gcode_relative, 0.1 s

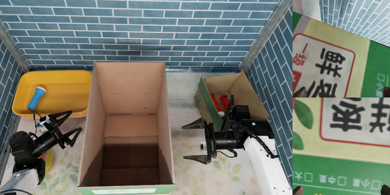R 242 -158 284, 6 96 -28, -99 3 -12, 93. L 351 235 208, 69 -72 -6, 28 19 94, 93. Camera -5 5 963, 52 -5 -85, -2 -100 4

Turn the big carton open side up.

M2
